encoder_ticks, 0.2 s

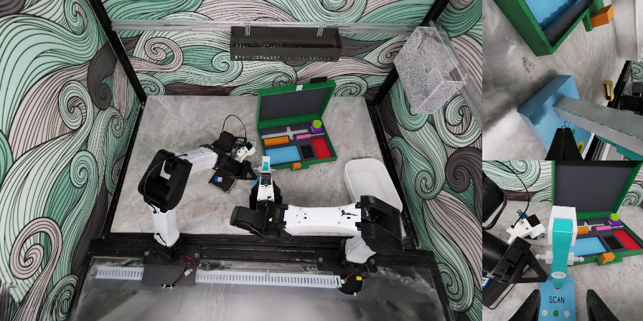R joints 79 94 60 -37 69 66, 211 -18 171, 94 -5 -33, -3 -100 7, 45. L joints -26 108 61 -21 47 -14, 290 20 60, -9 -77 -63, -35 -56 75, 0. Camera -159 45 956, 50 3 -86, 3 -100 -1
2951,3119,2735,1622,2832,2798,45,1747,3280,2748,1812,2584,1893,0

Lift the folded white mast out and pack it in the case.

2935,3105,2728,1697,2838,2759,45,1747,3280,2748,1812,2584,1893,0
